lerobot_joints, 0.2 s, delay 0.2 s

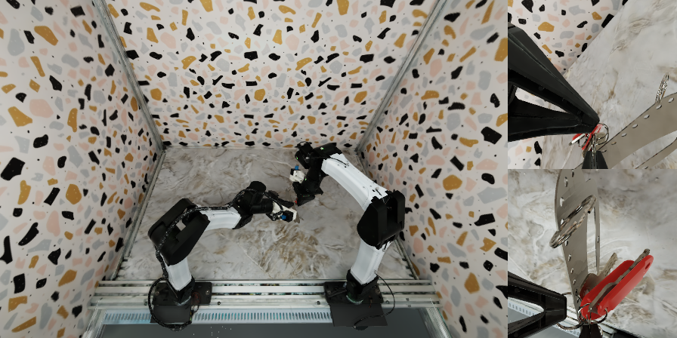R joints 25 107 100 -87 -16 9, 279 -123 170, -17 21 -96, 25 -93 -25, 1. L joints -45 101 50 30 29 65, 281 -89 158, 24 -93 -29, -62 9 -78, 2. Camera -144 77 874, 64 -3 -76, -1 -100 3
{"right_j1.pos": 25.0, "right_j2.pos": 106.8, "right_j3.pos": 100.1, "right_j4.pos": -87.4, "right_j5.pos": -15.8, "right_j6.pos": 8.8, "right_grip.pos": 2, "left_j1.pos": -45.1, "left_j2.pos": 100.5, "left_j3.pos": 49.9, "left_j4.pos": 30.4, "left_j5.pos": 29.5, "left_j6.pos": 64.7, "left_grip.pos": 2}

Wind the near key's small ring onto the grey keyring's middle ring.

{"right_j1.pos": 25.0, "right_j2.pos": 106.5, "right_j3.pos": 100.1, "right_j4.pos": -88.0, "right_j5.pos": -15.7, "right_j6.pos": 8.7, "right_grip.pos": 13, "left_j1.pos": -44.8, "left_j2.pos": 101.1, "left_j3.pos": 48.9, "left_j4.pos": 33.1, "left_j5.pos": 29.5, "left_j6.pos": 64.9, "left_grip.pos": 0}
